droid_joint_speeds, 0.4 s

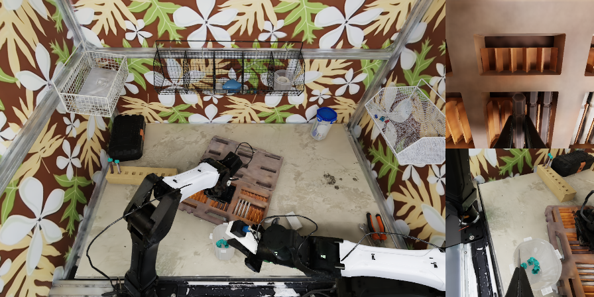R joints 76 63 40 -8 7 3, 104 37 192, 31 81 -50, 93 -36 0, 2. L joints -38 113 80 -48 -3 -17, 319 69 35, 13 -5 -99, -36 -93 0, 11. Camera -116 60 885, 63 0 -78, 0 -100 0

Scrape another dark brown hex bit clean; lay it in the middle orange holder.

[0.00, 0.00, 0.00, 0.00, 0.00, 0.00, 1.00, -0.01, -0.03, -0.04, 0.04, -0.02, -0.01, 0.74]
